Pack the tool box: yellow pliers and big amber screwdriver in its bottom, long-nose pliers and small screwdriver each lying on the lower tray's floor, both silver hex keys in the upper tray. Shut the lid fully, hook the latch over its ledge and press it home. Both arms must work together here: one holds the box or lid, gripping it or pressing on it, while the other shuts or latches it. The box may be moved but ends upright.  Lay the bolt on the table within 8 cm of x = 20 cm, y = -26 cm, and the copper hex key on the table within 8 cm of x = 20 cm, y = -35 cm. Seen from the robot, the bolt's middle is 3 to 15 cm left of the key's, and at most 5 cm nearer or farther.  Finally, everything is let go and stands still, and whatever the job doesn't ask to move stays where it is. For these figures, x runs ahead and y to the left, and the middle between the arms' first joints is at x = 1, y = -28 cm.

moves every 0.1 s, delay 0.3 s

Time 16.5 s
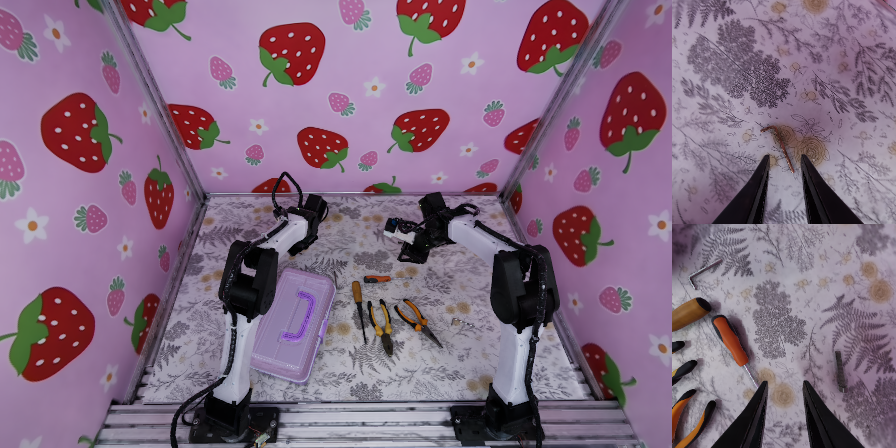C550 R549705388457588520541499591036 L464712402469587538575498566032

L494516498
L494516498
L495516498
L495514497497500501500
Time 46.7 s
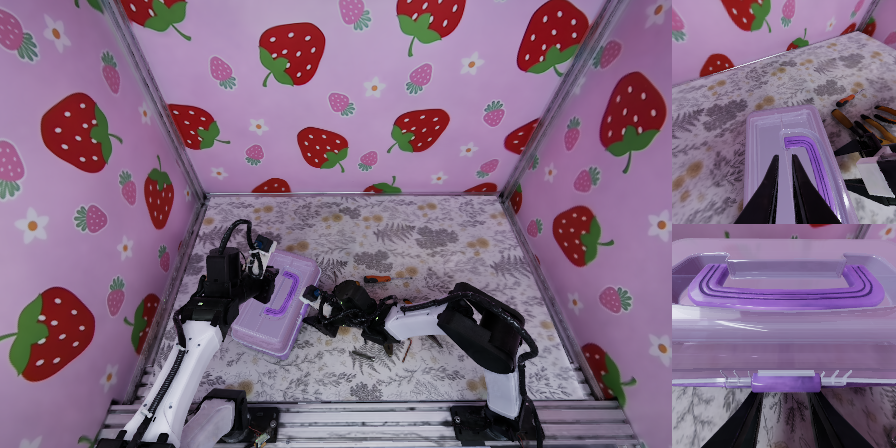C550 R478707344418549530534499594045 L460675356539559571588500452013

R512500553498523499490
R518500554498525499490
R522500555498527499490
R528500554498530499490
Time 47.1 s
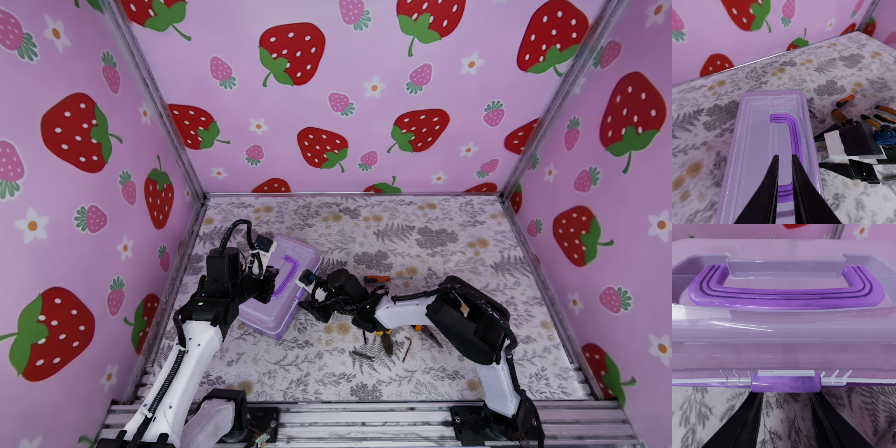C550 R475707356422549539545499589045 L460675356539559571588500452013

R531500552498532499490
R537501549498533499490
R541501547498534500490
R547501543498535500490
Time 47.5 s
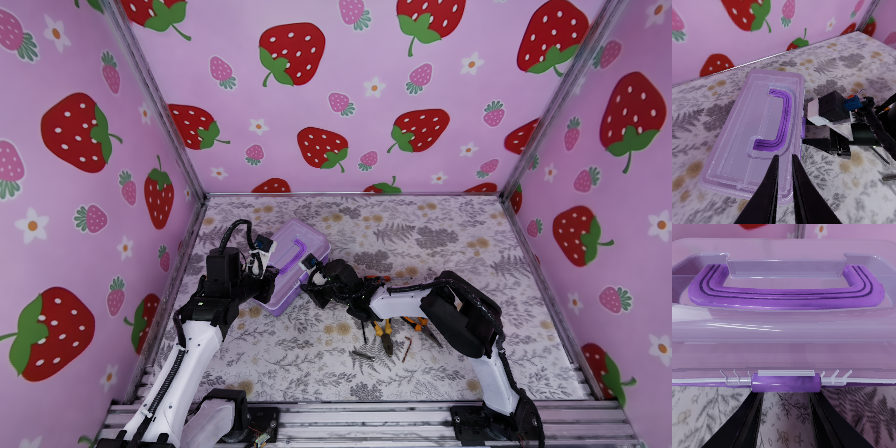C550 R478707369432550554562499579045 L460675356539559571588500452013

R550501540498536500490
R554501534498536500490 L512507506504501498487
R556501528499536501490 L523514513508501496487
R547501521499529500490 L522515512507501496500
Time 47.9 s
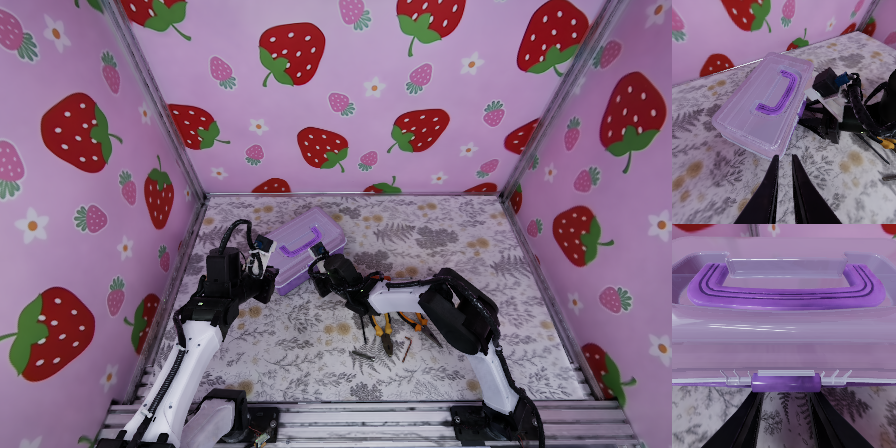C550 R485707379448550569580500560045 L460675356539559571588500452013

R550502515499528500490 L523517515509499494500
R553502510498528500490 L524511521513498493500
R549501507498525500490 L523509518513498494500
R554502501498526500490 L524510520513498493500
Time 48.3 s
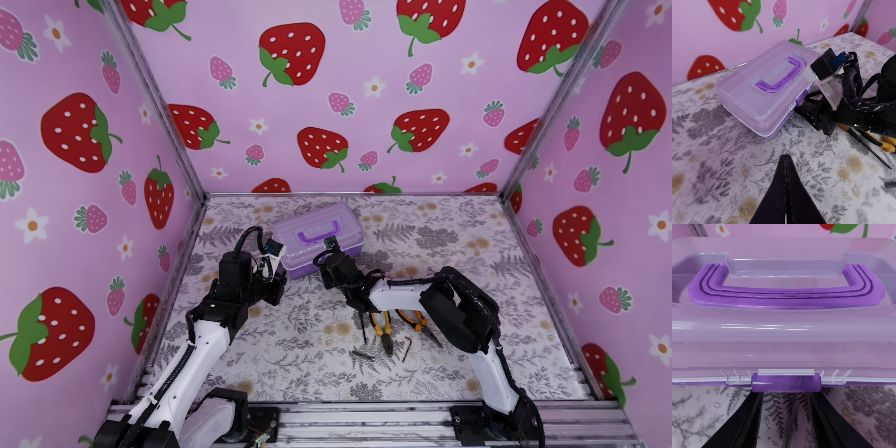C550 R494707385467550580592500539045 L466680358542556571586500450000

R558502495497526500490 L525505523516497492500
R554502493497523500490 L522503520514498493500
R554502491497523500490 L524505519513498494500
R553502488497522500490 L525501522514497494500
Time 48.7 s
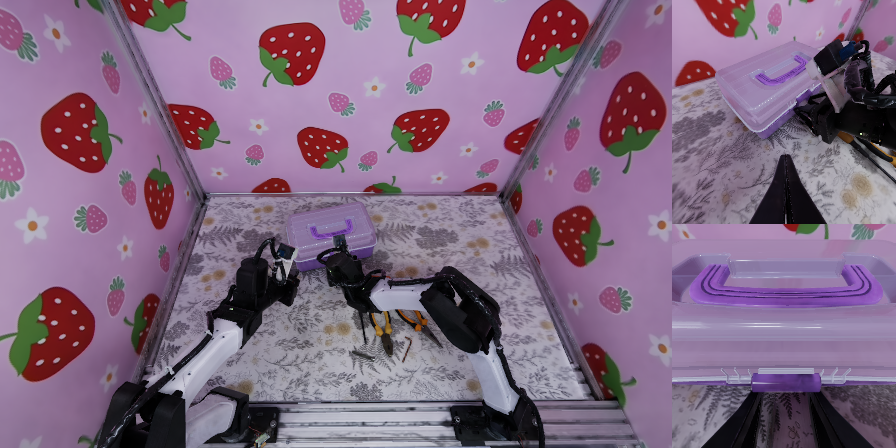C550 R502707387480549585597500523045 L474687363545549575586499449000

R547502489497519500490 L522500518512497494500
R539502491498516500490 L521503517509497495500
R529502495498512500490 L518498517508497496500
R525502495498509500490 L520500517507497497500
